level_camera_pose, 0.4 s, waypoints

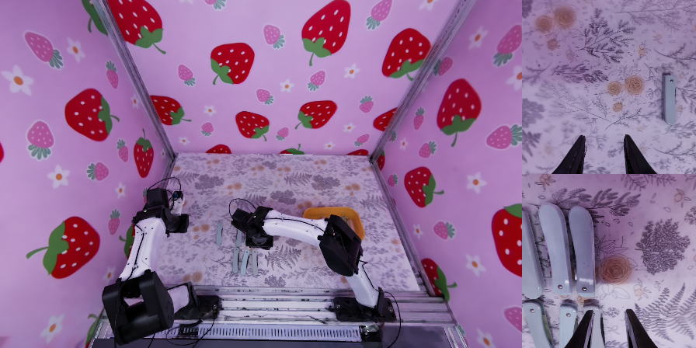R -7 841 327, 0 99 17, 100 1 -2, 29. L -312 769 368, 2 93 36, 100 -1 -2, 34. Camera 895, 0 78 63, 100 0 0
R498710332500599517600501498029 L422692342502593536600499498034

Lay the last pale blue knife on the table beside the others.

R508688320488598518599513498029
